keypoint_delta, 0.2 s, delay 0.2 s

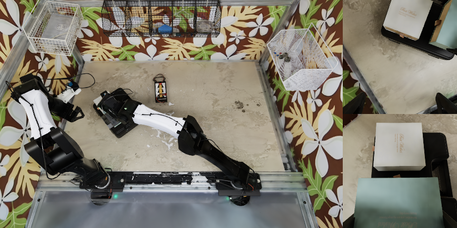R -275 806 460, -41 78 47, 75 -1 66, 91. L -439 730 430, 17 94 29, 87 -1 -49, 94. Camera 928, -1 87 49, 100 2 0

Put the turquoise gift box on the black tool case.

R494531504504501505498500498 L500500500504500498496500502
